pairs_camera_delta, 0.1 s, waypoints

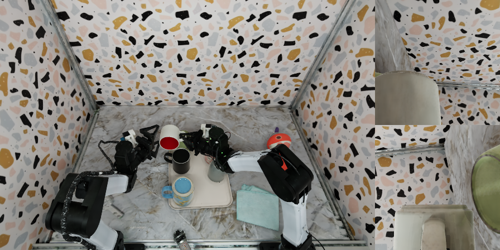R -21 50 908, -81 -30 50, 12 75 65, 14. L -127 43 868, 51 -59 63, 5 -70 -71, 95. Camera 882, 1 -64 -77

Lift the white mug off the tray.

R: position x=-5 y=-23 z=-24 rotation rx=+4.8 ry=-3.2 rz=+2.8 grip=-14 | L: position x=+13 y=-16 z=-19 rotation rx=+4.3 ry=+3.6 rz=+1.3
